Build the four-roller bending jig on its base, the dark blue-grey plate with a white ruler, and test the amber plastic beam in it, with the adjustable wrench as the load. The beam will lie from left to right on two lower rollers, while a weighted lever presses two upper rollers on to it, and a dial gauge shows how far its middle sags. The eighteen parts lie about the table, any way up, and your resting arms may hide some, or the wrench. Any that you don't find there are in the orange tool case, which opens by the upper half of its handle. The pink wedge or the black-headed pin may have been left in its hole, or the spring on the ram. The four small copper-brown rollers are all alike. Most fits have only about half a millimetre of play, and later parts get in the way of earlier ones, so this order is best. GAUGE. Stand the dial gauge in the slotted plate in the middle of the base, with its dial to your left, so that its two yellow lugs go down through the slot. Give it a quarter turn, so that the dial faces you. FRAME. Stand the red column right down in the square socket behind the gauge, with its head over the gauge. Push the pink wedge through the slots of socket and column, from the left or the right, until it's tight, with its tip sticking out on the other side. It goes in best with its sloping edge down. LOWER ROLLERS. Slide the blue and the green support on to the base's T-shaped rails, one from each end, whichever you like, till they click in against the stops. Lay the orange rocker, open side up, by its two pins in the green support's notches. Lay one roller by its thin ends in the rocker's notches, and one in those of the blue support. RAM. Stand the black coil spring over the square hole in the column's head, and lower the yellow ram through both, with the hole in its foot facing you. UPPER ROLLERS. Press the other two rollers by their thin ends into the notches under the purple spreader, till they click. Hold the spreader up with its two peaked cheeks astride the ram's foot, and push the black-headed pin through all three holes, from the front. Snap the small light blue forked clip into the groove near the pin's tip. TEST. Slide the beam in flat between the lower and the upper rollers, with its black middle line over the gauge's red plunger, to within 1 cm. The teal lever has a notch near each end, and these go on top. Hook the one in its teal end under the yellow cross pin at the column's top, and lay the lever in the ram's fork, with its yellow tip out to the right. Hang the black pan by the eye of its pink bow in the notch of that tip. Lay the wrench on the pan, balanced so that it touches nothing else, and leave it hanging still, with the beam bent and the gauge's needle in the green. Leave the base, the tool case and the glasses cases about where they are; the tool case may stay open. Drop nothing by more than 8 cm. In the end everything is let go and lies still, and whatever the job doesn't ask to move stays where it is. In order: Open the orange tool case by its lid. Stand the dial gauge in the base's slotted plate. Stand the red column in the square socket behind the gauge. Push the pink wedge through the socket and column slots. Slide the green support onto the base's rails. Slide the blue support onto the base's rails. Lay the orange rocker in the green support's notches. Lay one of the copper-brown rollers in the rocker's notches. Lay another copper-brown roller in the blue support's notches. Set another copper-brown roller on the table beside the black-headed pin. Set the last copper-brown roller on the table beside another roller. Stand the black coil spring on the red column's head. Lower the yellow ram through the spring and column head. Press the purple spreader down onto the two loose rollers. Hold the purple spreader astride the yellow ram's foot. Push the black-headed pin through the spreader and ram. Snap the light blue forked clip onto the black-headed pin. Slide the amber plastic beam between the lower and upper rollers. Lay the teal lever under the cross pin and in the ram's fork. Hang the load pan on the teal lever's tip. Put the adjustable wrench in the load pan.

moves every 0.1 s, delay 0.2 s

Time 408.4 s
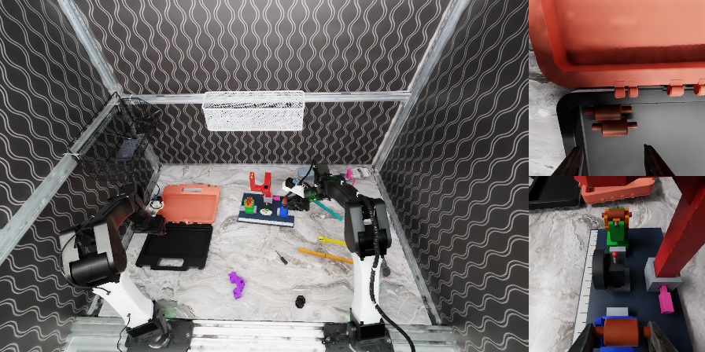C548 R514696386417555508511503599044 L387706360500599514600501494052

R499501496
R499501496
R499500497
R499500498
